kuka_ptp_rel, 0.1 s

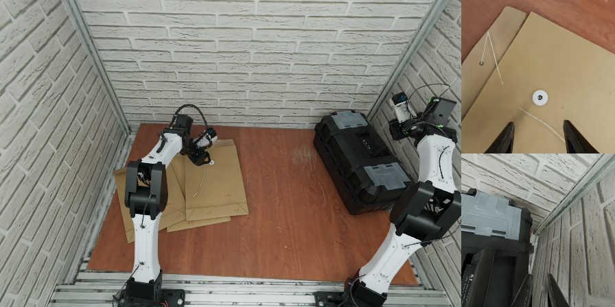R joints -27 117 118 -37 -18 -41, 534 -523 275, 82 -8 -56, 18 -90 39, 17. L joints -7 130 110 -47 22 41, 518 178 77, 32 -42 -85, -79 -62 2, 52. Camera -120 70 889, 63 0 -78, 1 -100 1

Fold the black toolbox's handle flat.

R: PTP_REL {A1 1.44, A2 -1.15, A3 -1.24, A4 -0.33, A5 2.65, A6 4.27}
R: GRIP(10.1)
L: GRIP(52.4)
